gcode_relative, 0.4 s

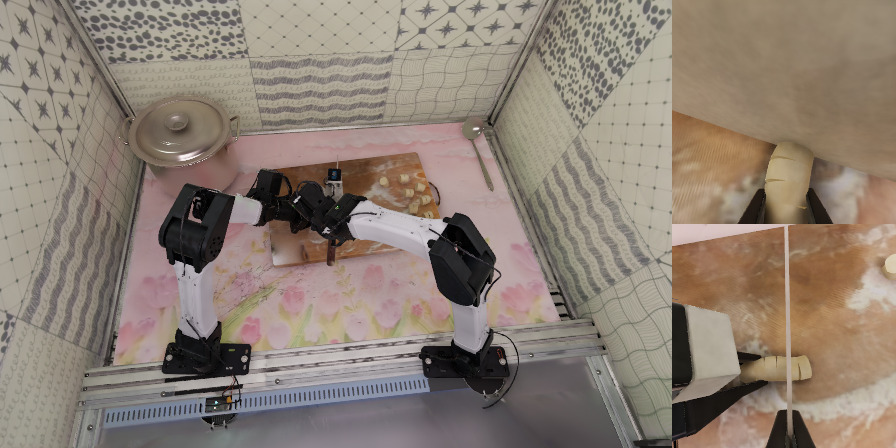R 340 11 114, 65 -4 -76, -5 -100 2, 3. L 380 45 34, 17 -86 -48, -97 -22 4, 23. Camera -185 20 944, 51 -1 -86, 1 -100 2

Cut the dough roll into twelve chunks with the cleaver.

T1 G91 G1 X0.9 Y0.2 Z1.0 A0.0 B0.0 C0.0 S0.0
T2 G91 G1 X0.0 Y0.0 Z0.0 A0.0 B0.0 C0.0 S22.4
